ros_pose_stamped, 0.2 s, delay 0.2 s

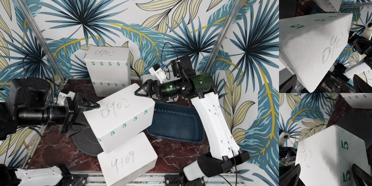R 256 -79 416, 15 85 -51, 38 -52 -76, 94. L 139 105 446, 33 -74 -58, 33 -49 81, 94. Camera -109 -55 877, 63 -1 -78, 0 -100 2
right_pose: {position: {x: 0.2560, y: -0.0791, z: 0.4156}, orientation: {x: -0.858, y: -0.134, z: -0.159, w: 0.469}}
right_gripper: {position: 0.0938}
left_pose: {position: {x: 0.1392, y: 0.1047, z: 0.4462}, orientation: {x: 0.860, y: 0.226, z: 0.071, w: 0.451}}
left_gripper: {position: 0.0938}

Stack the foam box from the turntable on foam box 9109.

right_pose: {position: {x: 0.1715, y: -0.0909, z: 0.4544}, orientation: {x: -0.817, y: -0.156, z: -0.112, w: 0.543}}
left_pose: {position: {x: 0.1166, y: 0.0562, z: 0.4877}, orientation: {x: 0.821, y: 0.212, z: 0.085, w: 0.523}}
